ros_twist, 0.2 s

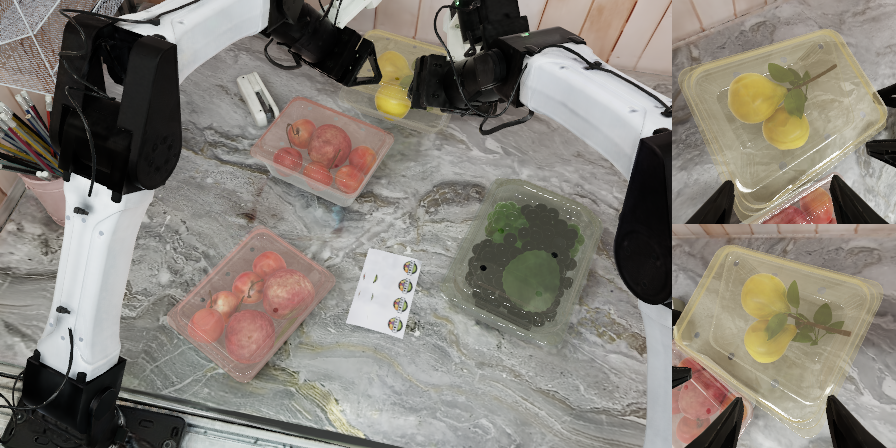R 511 -19 118, 52 35 -78, 26 -93 -25, 63. L 535 95 126, 37 -54 -76, -61 -75 24, 68. Camera -111 6 720, 53 10 -84, 19 -98 1

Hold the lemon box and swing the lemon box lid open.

right_twist: {linear: {x: 0.020, y: -0.005, z: 0.035}, angular: {x: 0.01, y: -0.01, z: 0.02}}
right_gripper: {position: 0.063}
left_twist: {linear: {x: 0.019, y: -0.006, z: 0.030}, angular: {x: 0.01, y: -0.04, z: 0.01}}
left_gripper: {position: 0.067}
